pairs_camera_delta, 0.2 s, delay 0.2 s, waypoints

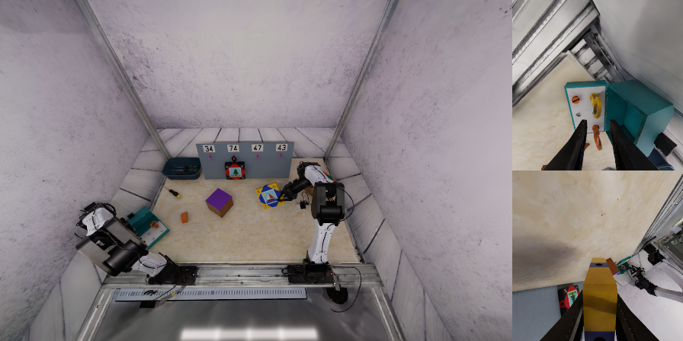R 127 146 892, -72 56 41, -29 30 -91, 30. L -585 309 786, -8 61 79, -79 -52 33, 29. Camera 893, 0 -66 -75

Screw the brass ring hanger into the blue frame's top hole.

R: position x=+0 y=+0 z=+0 rotation rx=+0.3 ry=+0.6 rz=+0.1 grip=-30 | L: position x=+5 y=+0 z=-2 rotation rx=-0.1 ry=+0.8 rz=-0.8 grip=-1
